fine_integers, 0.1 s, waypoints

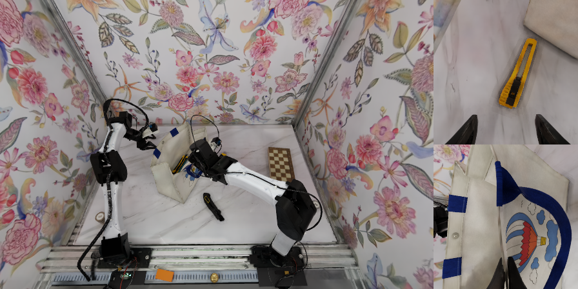R 352 32 209, 70 41 -58, -22 -65 -73, 6. L 548 285 76, 24 -60 -76, -96 -27 -9, 66. Camera -138 -58 873, 64 -1 -77, -1 -100 0
35225,3153,20850,-22247,6600,-8130,592,54829,28478,7551,20955,-16364,8468,6555

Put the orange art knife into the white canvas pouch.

35222,3161,20853,-22295,6578,-8151,0,54803,28274,7306,21055,-16343,8269,6580
